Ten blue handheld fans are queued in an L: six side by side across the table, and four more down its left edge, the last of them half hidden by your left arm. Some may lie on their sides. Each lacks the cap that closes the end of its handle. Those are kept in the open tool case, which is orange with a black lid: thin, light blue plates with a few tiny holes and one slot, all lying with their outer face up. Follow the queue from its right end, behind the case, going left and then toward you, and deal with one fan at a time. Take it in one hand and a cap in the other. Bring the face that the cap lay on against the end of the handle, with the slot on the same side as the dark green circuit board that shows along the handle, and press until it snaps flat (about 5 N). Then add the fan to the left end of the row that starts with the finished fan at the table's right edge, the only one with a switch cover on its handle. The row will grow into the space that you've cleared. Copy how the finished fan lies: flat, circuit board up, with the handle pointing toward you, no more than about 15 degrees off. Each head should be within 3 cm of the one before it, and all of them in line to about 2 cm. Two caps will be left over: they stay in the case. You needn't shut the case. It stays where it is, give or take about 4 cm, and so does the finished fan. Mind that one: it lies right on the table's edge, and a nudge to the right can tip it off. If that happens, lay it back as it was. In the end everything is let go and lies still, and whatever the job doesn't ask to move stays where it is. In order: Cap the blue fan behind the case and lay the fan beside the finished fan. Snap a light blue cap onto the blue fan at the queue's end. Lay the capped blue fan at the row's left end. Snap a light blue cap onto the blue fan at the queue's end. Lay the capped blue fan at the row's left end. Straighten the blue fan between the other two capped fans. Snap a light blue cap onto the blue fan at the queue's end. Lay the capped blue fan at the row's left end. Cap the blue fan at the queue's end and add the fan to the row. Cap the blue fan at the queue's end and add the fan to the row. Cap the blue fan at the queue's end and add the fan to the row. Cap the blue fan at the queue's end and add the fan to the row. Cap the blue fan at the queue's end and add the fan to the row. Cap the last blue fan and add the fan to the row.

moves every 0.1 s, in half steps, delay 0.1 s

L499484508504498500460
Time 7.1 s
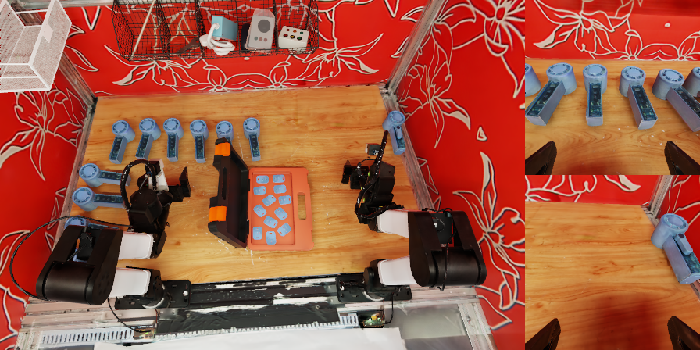C562 R577705372510544589599491493095 L427697361503523597600496498096

L501468518506498502460
L504440530512498505474
L505412541517496507495
L503424532513496507500
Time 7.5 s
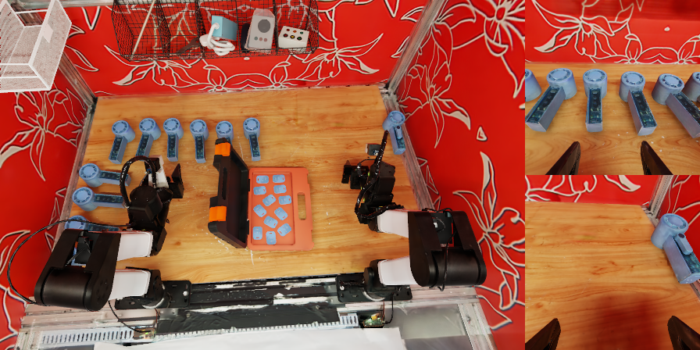C562 R577705372510544589599491493095 L428693364503521598600497498053

L506430529509498509500
L510434525505498510500
L514430525507500511500
L522420524507502511500
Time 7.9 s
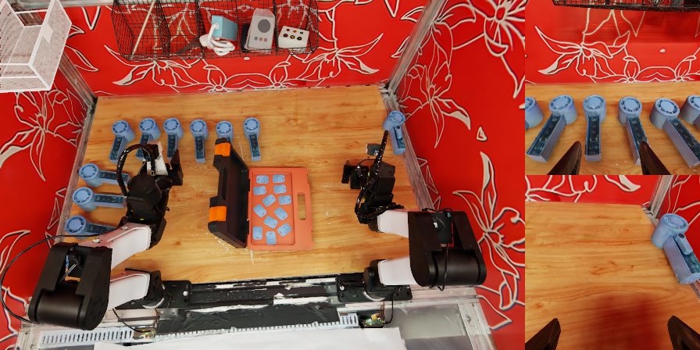C562 R577705372510544589599491493095 L430681369502514599600500498052

L525422520505502512500
L529424518505504512500
L535424515503506514500
L541428511501508516500
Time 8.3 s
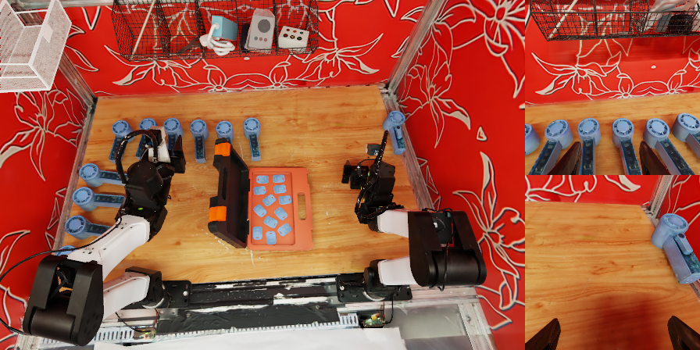C562 R577705372510544589599491493095 L434669372505509599600504495052

L544430507499508516500
L550434502497512518500
L556440498494514522500
L558446497492516521500
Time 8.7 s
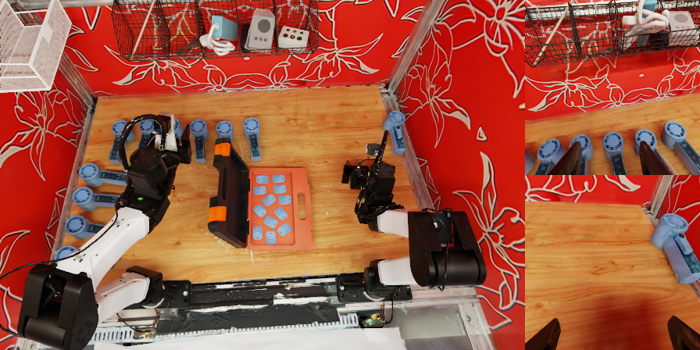C562 R577705372510544589599491493095 L443658374511509599599510488052

L567454491490518523500
L571462486488520525500
L572470484488522527500
R483500509498496502482 L572482482486522529500
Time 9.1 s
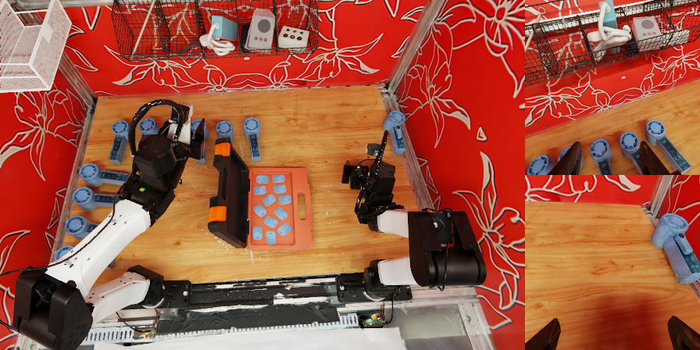C562 R577705372510544589599491493095 L455650373522514597595519476052

R467500517494494506482 L572494482482524529500
R448500528491490507490 L576510478480526530500
R437496535489490509500 L576518474477526532500
R433496535487490509500 L575526470477528534500
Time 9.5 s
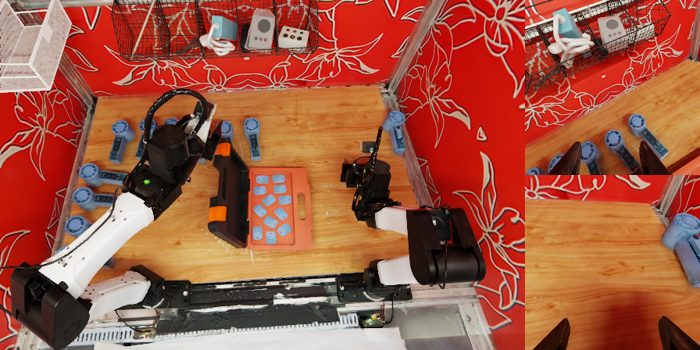C562 R572705375506546588600492498078 L467648370532524592588528462052

R431500531483492509500 L575530468477528534500
R429500531481494509500 L569536465477528532500
R430502529481496507500 L567540461477528532500
R432502527480498504500 L562544457475530532500
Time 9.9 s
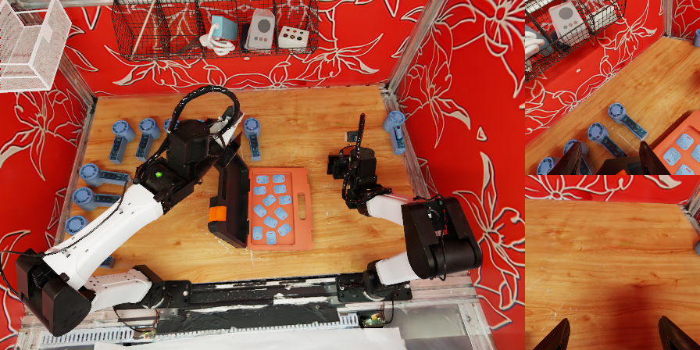C562 R560703381497551586600497506078 L479652365540540583577536446052

R432502525480498504500 L560546455475530532500
R434500523478500502500 L556550450475530532500
R434500523478502502500 L552554448475530534500
R434500521476504498500 L546558445473528534500
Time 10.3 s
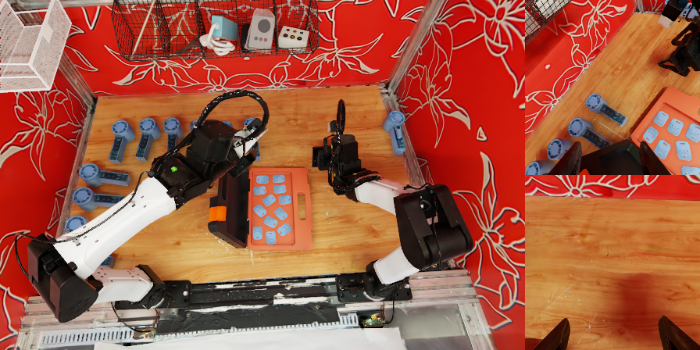C562 R548702386492558581599500510078 L489659359543556571562539432052

R434500521476506498500 L540558445473528534500
R436498521476506494500 L535560443473526534500
R438498521476508494500 L529562440473526534500
R438496521479510492500 L523564438471526534500
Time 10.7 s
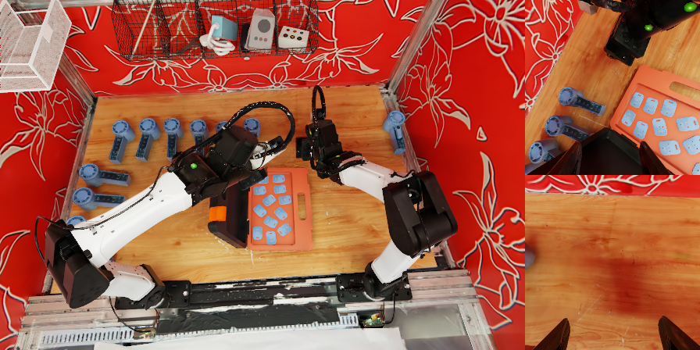C562 R535699391490565576599501512078 L496669351541571557545538420052

R438494521481510492500 L519564437471526534500
R438494521483510491500 L511564437469524536500
R440492521487508491500 L507566434469524536500
R440494519489508491500 L499566432469522538500
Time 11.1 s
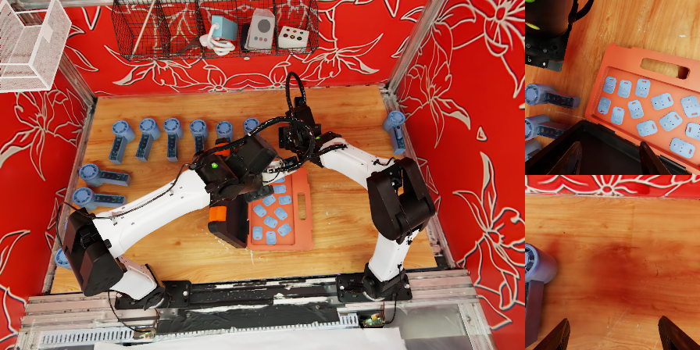C562 R522696397492570571599500511078 L500679342533584542529533410052

R439494515491506491500 L494566429469520540500
R435496515492506493500 L486564429467520540500
R433494515494504496500 L479562430467518542500
R431496511496504496500 L471562432467516542500
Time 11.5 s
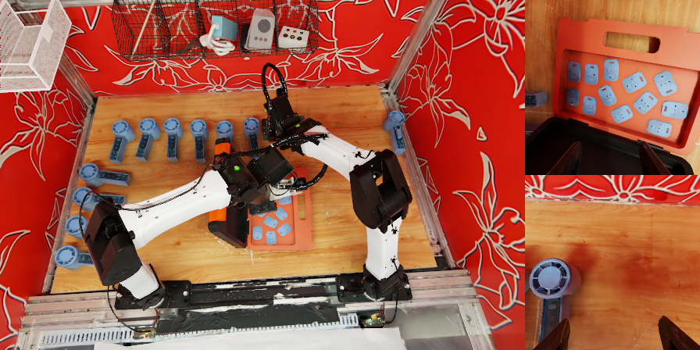C562 R510694401493572569599499511078 L500689333520594527515524404052

R431498509498502496500 L467560431466514544500
R433500507500500498500 L465556435467512542500
R441504505502500498500 L466548443471510536500
R452506504 L468538451476508530500
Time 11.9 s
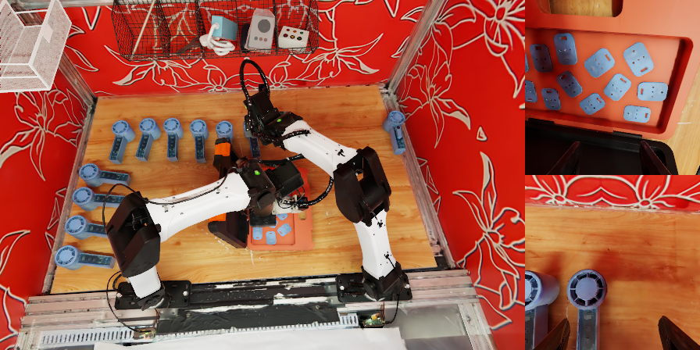C562 R498692403490571570599500513078 L498699325502599512505512401052

R472504504 L475520464482506523500
R477508506502502498500 L482520473485504517500
R483510507 L488520479487504513500
R479512508504502500500 L489524481489504511500
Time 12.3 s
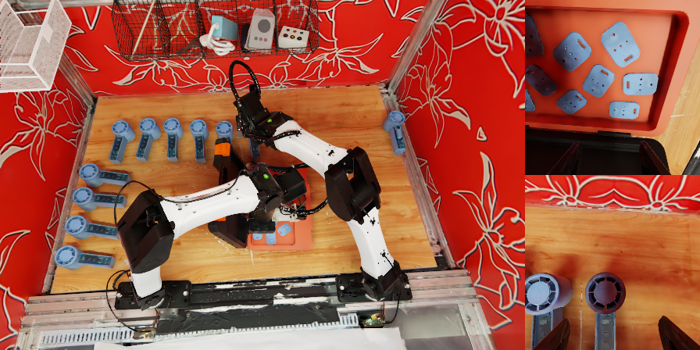C562 R492693404489571570599501515078 L495704322494600506503506400052

R475510510 L491522481489504511500
R475508508 L491522481489504511500
R479500508 L491518483491502509500
R487502509 L487518483491502509500
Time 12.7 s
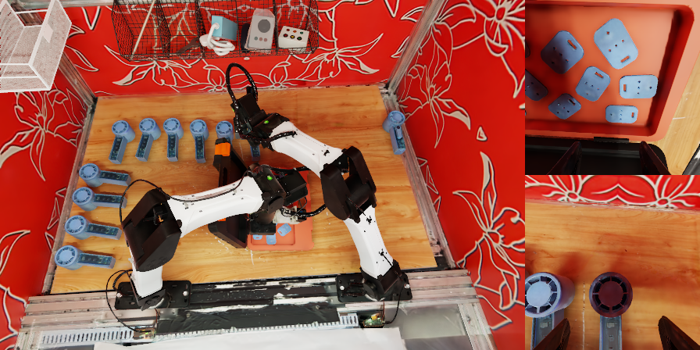C562 R490696404489571569599501515078 L495706321491600504502504400052

R493506510 L485518483491502509500
R495510510504502498500 L481520480491502509500
R495512508 L483520481491502509500
R498512506 L485516483491502509500
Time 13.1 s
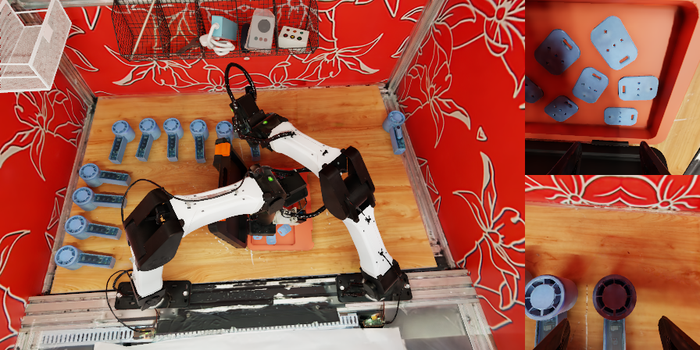C562 R489696405488570570599501515078 L495707321490599504502504400052

R498510506 L489512485491502507500
R498508506 L487510485491502507500
R498508506 L487510485491502507500
R498504504 L487508485491502507500
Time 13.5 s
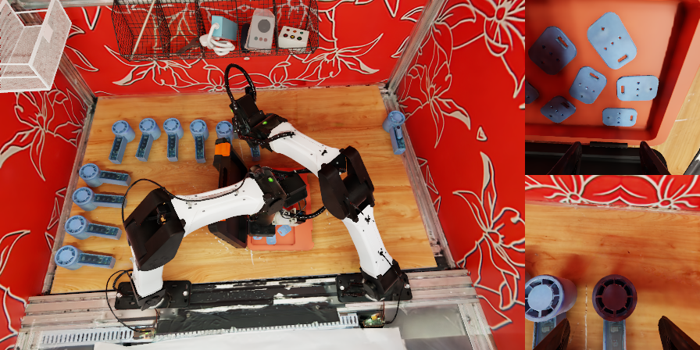C562 R489697405489571570599501515078 L495708320490599503502503400052

R498498504 L487508485493502508500
R496490504 L489506487493502508500
R496490502 L491502491496500506500
R496494502 L492500493
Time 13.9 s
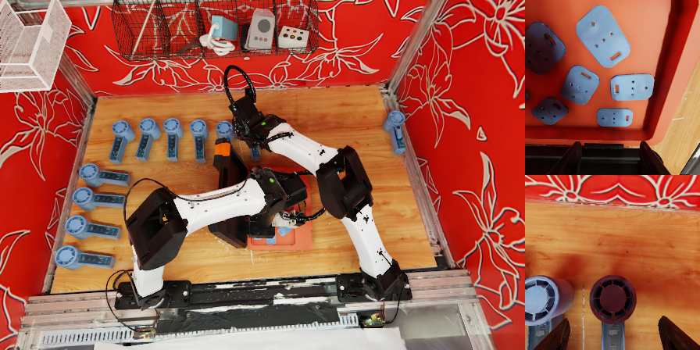C562 R489697405490570570599500514078 L494709319487599501501501400052

L496498498
hold
hold
R502504498
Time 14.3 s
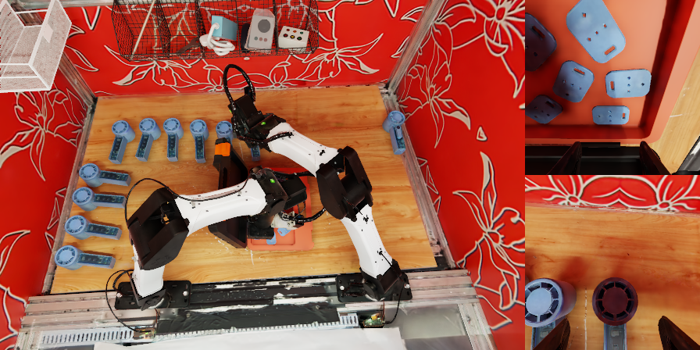C562 R488697406490570571599500514078 L493710318486599499501500400052

R502504498
hold
R502504498
hold
R502504498
hold
R499514508500504502500 L502514502
R498524520502506502500 L504530502502498496500
R498544528502506502500 L504542502
R497552532 L506544504
R498536528 L511532507
R498522526504502504500 L511526507
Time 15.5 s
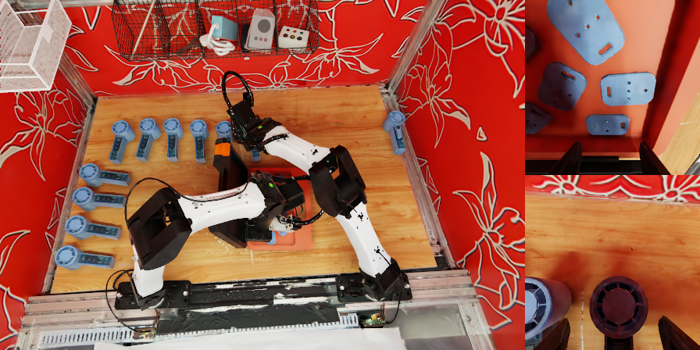C562 R487706407491571570599499514078 L492714318486599499501500400052

R498512528504502506500 L510522507
R500508528506502506500 L508520505
R500510526504500506500 L504520502
R500512522 L504518502
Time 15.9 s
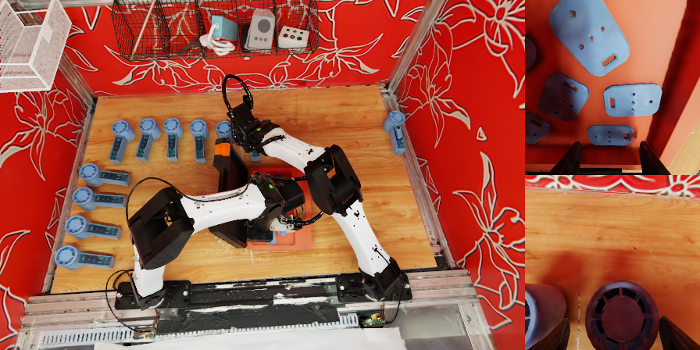C562 R487710409491571570599499513078 L493716318487599500501500400052

R499508516 L502516502
R499508516 L504516502
R499506516502500502500 L502516500
R501508516 L500518500500500502500
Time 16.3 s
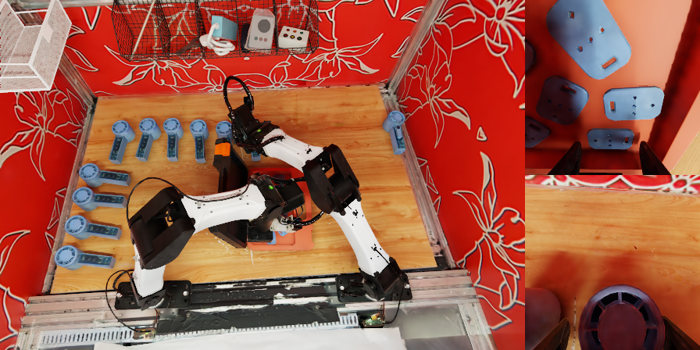C562 R487712410491571570599500513078 L493717318488599500501501400052

R501508516 L500518500
R503504514 L502516500
R503498512 L502514502
R503494512 L502512502
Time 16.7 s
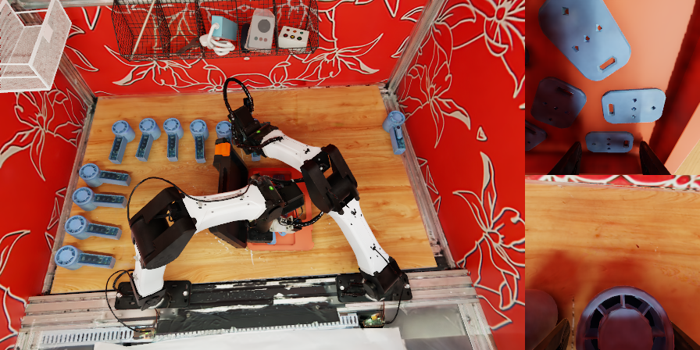C562 R487714411491571570599499513078 L493717318487599500501500400052

R503494512 L502512502
R503494512 L502512502
R503494510 L502510502
R502496506 L500506500
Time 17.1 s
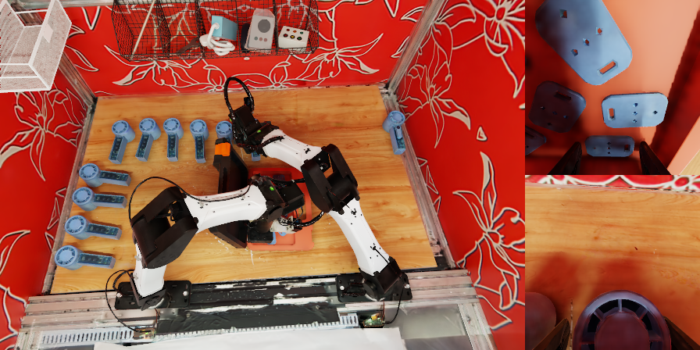C562 R487714412491570571599500512078 L493718318487599500501500400052

L500504500
L500504502
L500504500
L500504500
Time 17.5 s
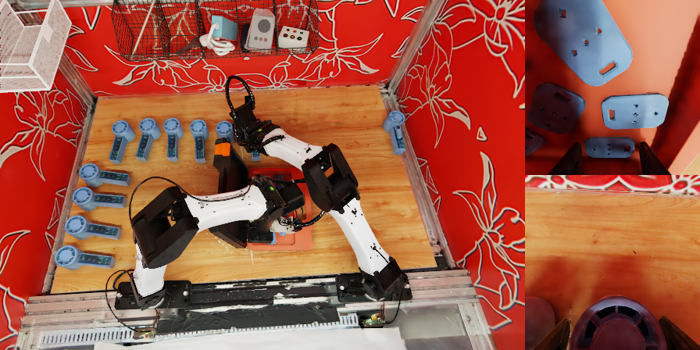C562 R488714413491570571599500513078 L493718318487599500501500400052

L500504500
L500504502
L500504500
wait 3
R500500500498500500460 L498504498500500502480
R500502500498500500460 L498504498500500502480
R500502500498500500460 L498504502500498502488
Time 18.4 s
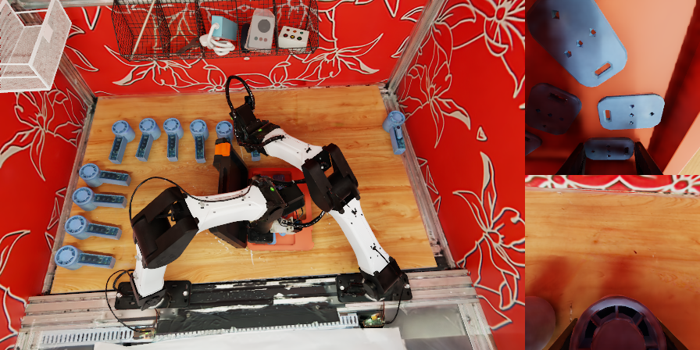C562 R487714413490570571599501513059 L493718317487599500500500400041

R500500500500502500460 L498504504500498502494
R500500500500502500460 L498504504500498502494
R500500500500502500460 L498504504500498502494
R505474486498502500490 L498494504500498502504
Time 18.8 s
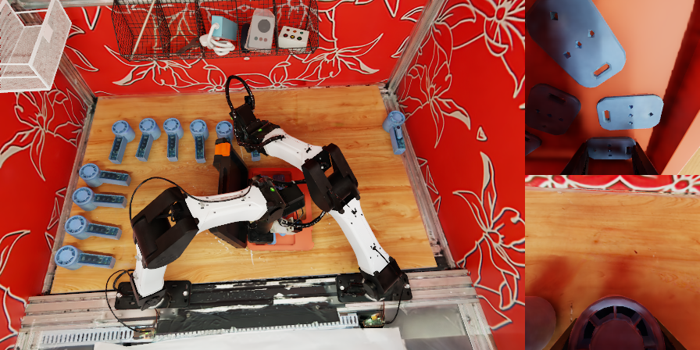C562 R487714413490570571599501513059 L493718317487599500500500400039

R506448472 L496486504
R510436469 L498484504
R512406455498504502490 L505452508502492494500
R508374448500504506490 L515420513505484488500
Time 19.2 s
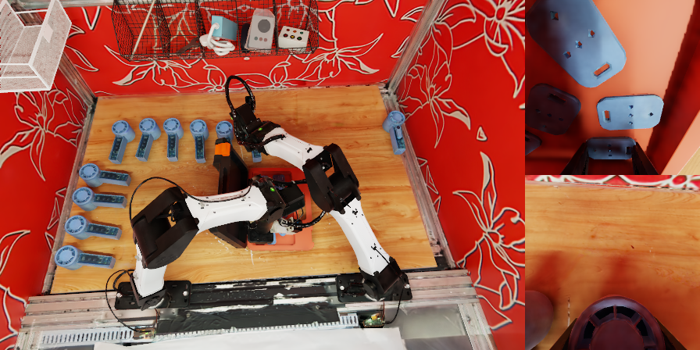C562 R489713411492572569599499512059 L493718317487599500501500400039

R512372447499510516490 L529406520510474479500
R522384448498514526490 L540398527517468467500
R540416449493522534490 L538402527517462461500
R554446450489526535490 L542404531517460457500
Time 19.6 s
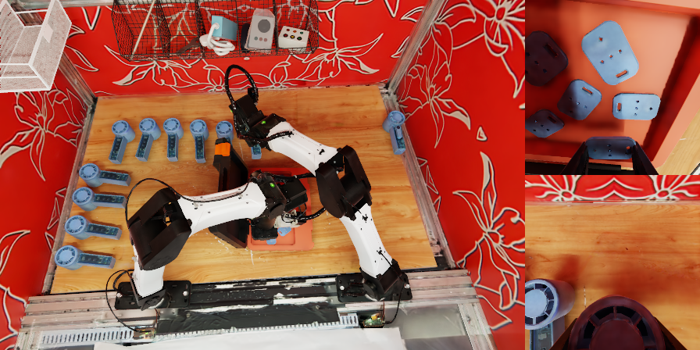C562 R490698404490572568599506509059 L496712319493600503511504401039

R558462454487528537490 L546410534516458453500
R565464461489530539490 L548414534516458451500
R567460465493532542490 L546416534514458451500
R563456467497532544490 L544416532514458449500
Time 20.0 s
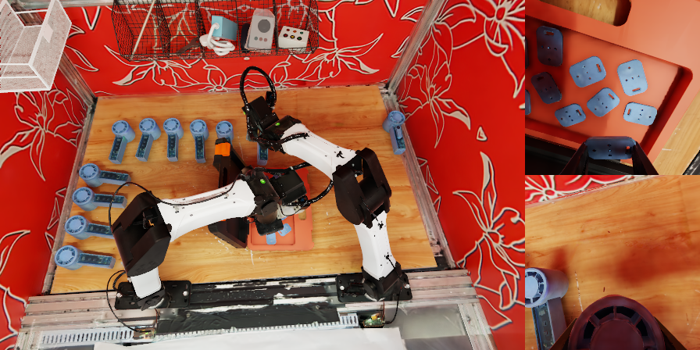C562 R499697397489577563598519494059 L502704323509599511531507405036

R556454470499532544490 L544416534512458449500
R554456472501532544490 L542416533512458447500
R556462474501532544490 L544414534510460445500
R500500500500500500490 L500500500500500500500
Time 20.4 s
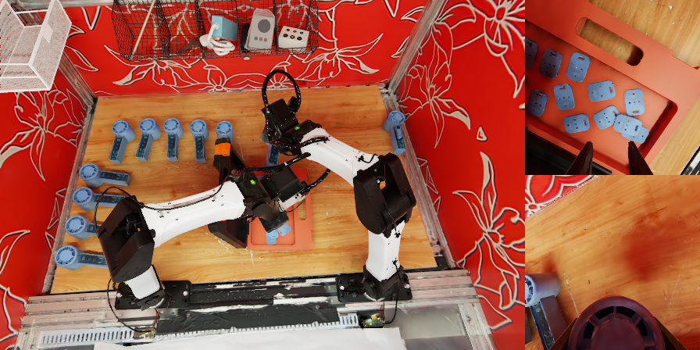C562 R510695391486578561591534477059 L506699326524595519550504413033

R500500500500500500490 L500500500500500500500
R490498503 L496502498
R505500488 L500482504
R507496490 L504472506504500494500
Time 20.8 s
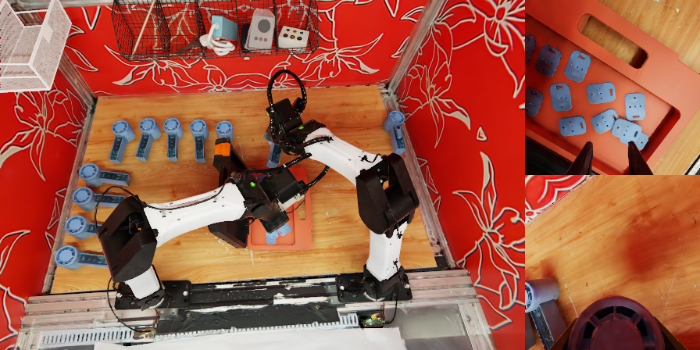C562 R511696392486578560590536474059 L506701325523596518552503415033

R507494490 L506470506505500492500
R505494490 L502474498500510500516
R505494490 L499476490496518506516
R505492492 L495480482491526513509
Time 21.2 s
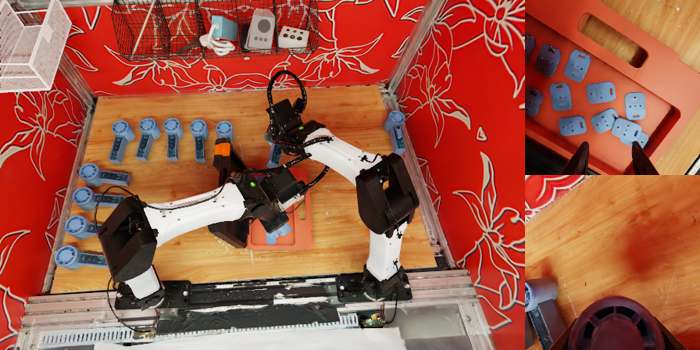C562 R511697392487579560590535474059 L506701325522596517551504414044

R502486496 L496484478488530519500
R500480500 L490492473484536525500
R498480502 L486496469484540527500
R498488502 L494500473486542523500
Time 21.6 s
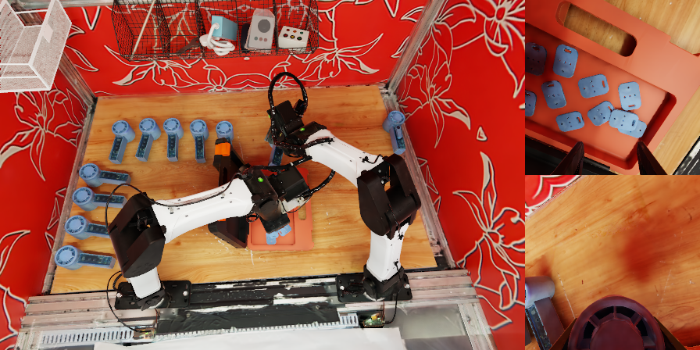C562 R512696391487579560590535474059 L506701323514598510540503409048

R498496502 L502504478488542519500
L505508486491532511500
L505508490494522506500
L501504492496512502500
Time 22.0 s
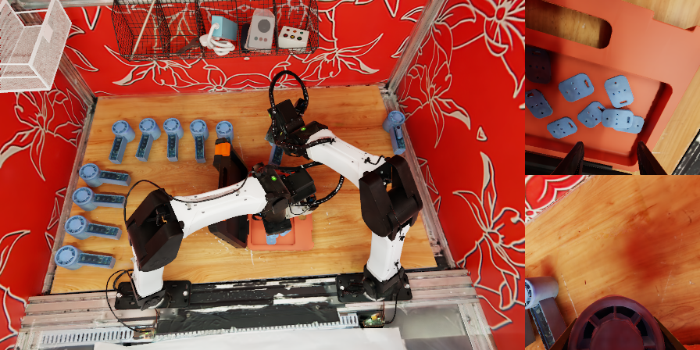C562 R512695391486578561590536474059 L506705321506600504525502403048

L502502494496508500500
L502504494496508500500
L498508494496506502500
L495510492496506504500
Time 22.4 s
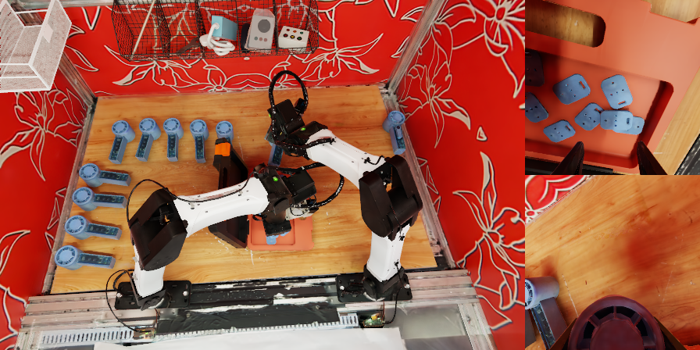C562 R512695391486578561590536474059 L506707321505600502522501403048

L497506492496504502500
L498502494
L500498496
L500496496
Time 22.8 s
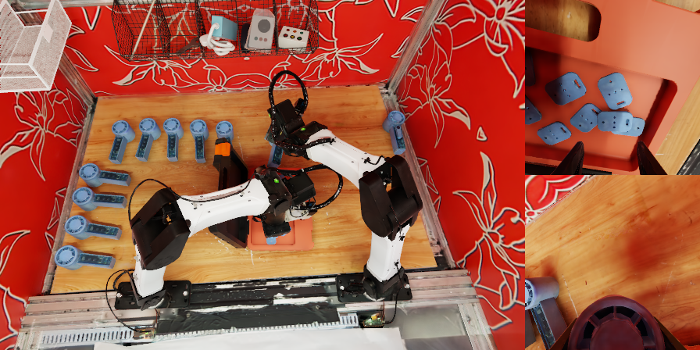C562 R512695391486578561590536474059 L505708320503600502522501402048

L500494496
L500494496
L502494496
L502494498
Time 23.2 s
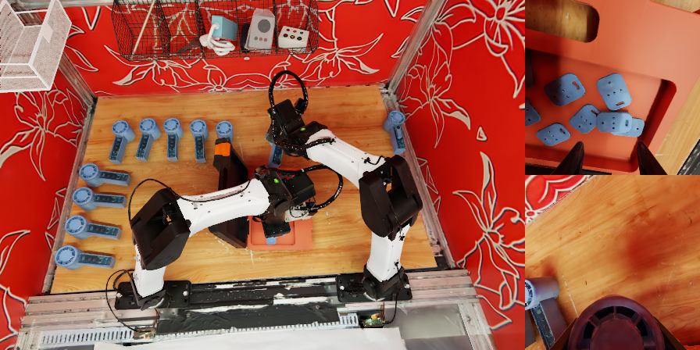C562 R512695391486578561590536474059 L505708320503600501521500402048

L502494500
L502494500
L502494502
L500494502
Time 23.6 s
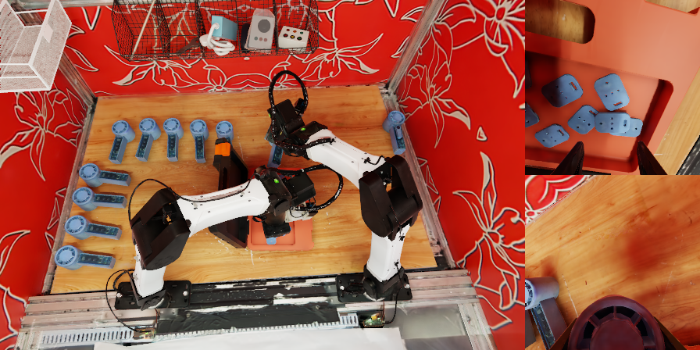C562 R512695391486578561590536474059 L506708319504600500520500402048

L502494502
L502496502
L502496502
hold
hold
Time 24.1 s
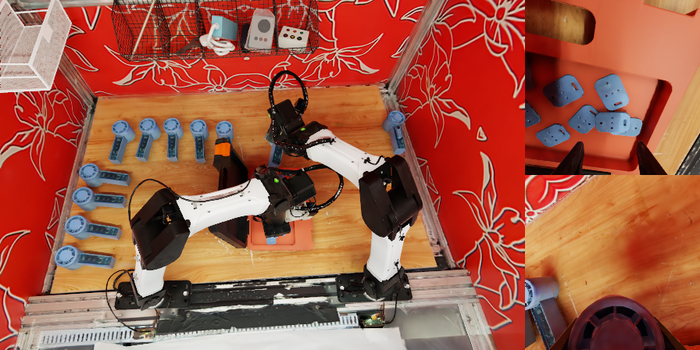C562 R512695391486578561590536474059 L506708320504600500520500402048

hold
L500494504504488500500
L499490510506476498500
L497486514510462499500
L495480518510452499500
L493476517512444499500
L491470517510440499500
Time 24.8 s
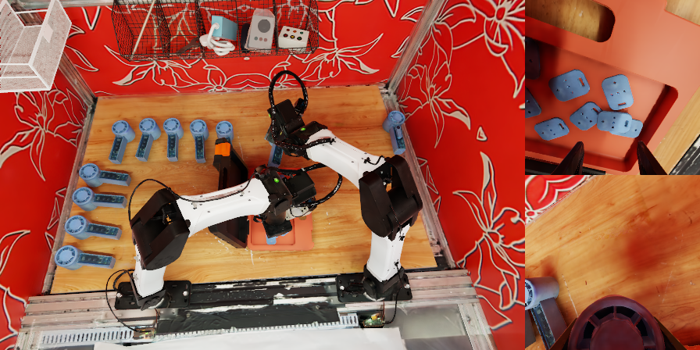C562 R512695391486578561590536474059 L506708320503600502535501406048

L491468517508438499500
L491468515506438498500
L493472517504440498500
L491480513504456500500
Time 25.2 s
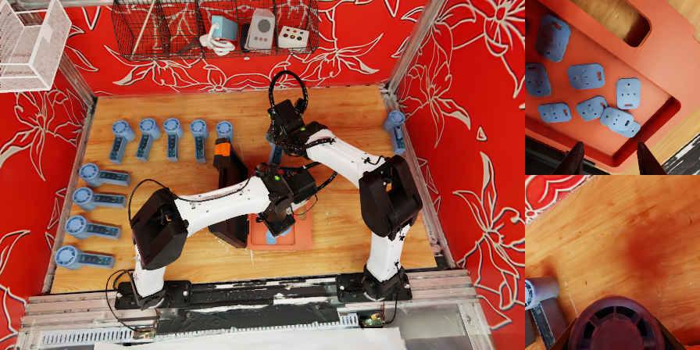C562 R512695391486578561590536474059 L506705321503600504558502419048

L489486511504470500500
L487492511504482502500
L489494511504488502500
L489494511504490502500
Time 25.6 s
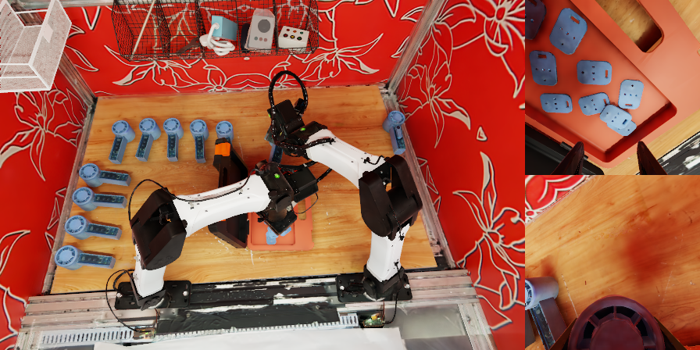C562 R512695391486578561590536474059 L505704321502600504568501426048

L491494511506492500500
L493494511506494500500
L495494508
L498494504
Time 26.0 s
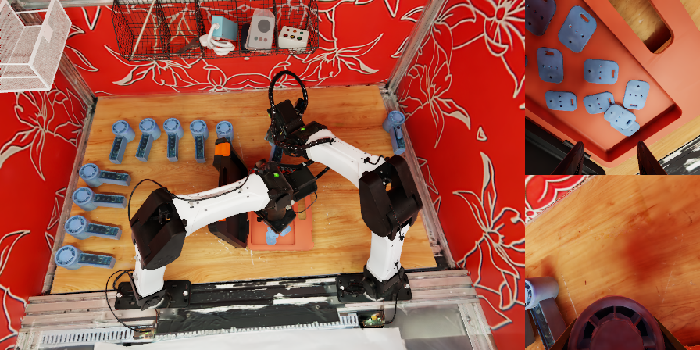C562 R512695391486578561590536474059 L505704322501600505570503429048

L500494502
L500496500
hold
hold
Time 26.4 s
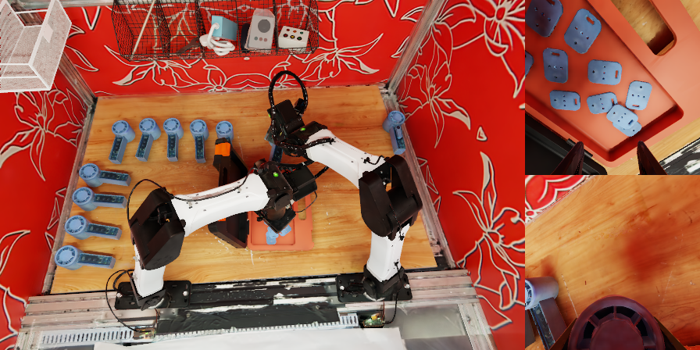C562 R512695391486578561590536474059 L504703323501600506571503429048

hold
hold
hold
hold
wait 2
